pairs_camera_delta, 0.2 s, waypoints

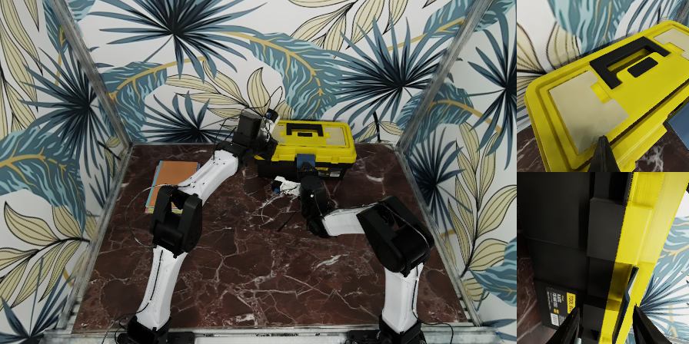R 161 -5 980, 4 -64 77, -10 -77 -63, 51. L 46 -102 981, 51 -20 84, 80 47 -37, 0. Camera 897, 1 -62 -78

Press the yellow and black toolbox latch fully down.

R: position x=-3 y=+14 z=+11 rotation rx=-3.3 ry=+1.9 rz=-3.4 grip=+1 | L: position x=+6 y=+34 z=+25 rotation rx=-5.1 ry=-1.1 rz=+3.5
